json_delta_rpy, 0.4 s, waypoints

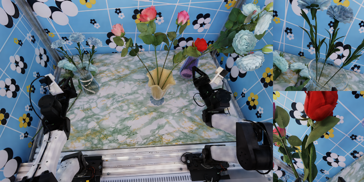R 370 -267 258, 93 29 24, 34 -41 -85, 39. L 352 340 259, 100 -1 -1, 0 -94 33, 28. Camera -88 29 827, 53 -1 -85, -5 -100 -2

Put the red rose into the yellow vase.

{"right": {"position": {"x": -44.6, "y": -9.6, "z": 8.0}, "rotation": {"roll": 0.1, "pitch": -2.1, "yaw": 1.0}}, "left": {"position": {"x": -0.2, "y": 0.5, "z": -0.5}, "rotation": {"roll": 0.0, "pitch": -0.2, "yaw": -0.7}, "grip": 0.31}}
